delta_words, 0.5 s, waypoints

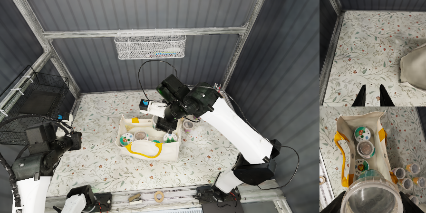R -2 488 339, -43 86 29, 22 -21 95, 69. L -367 563 315, -5 66 75, 100 0 7, 21. Camera 825, -1 76 65, 100 1 0

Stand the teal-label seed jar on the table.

R right 134 down 8 near 5 tipaway 4 cw 2 close 6 L right 0 tipaway 0 open 1
